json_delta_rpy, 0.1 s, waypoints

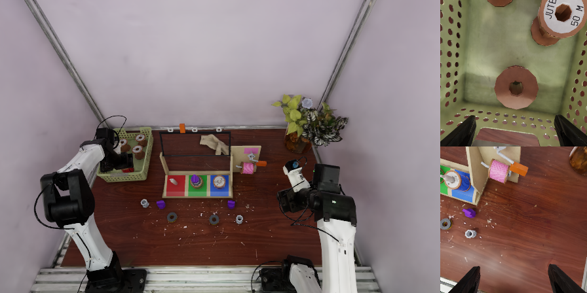R 219 -297 238, 55 18 -82, 31 -95 0, 74. L 439 388 91, 31 8 -95, 20 -98 -2, 85. Camera -112 -68 900, 63 0 -77, -1 -100 -1

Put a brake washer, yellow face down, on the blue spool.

{"right": {"position": {"x": 0.1, "y": -0.4, "z": 0.5}, "rotation": {"roll": 0.0, "pitch": 0.3, "yaw": 0.0}}, "left": {"position": {"x": 12.0, "y": -0.1, "z": -6.0}, "rotation": {"roll": -0.3, "pitch": -2.4, "yaw": -1.1}, "grip": 0.93}}
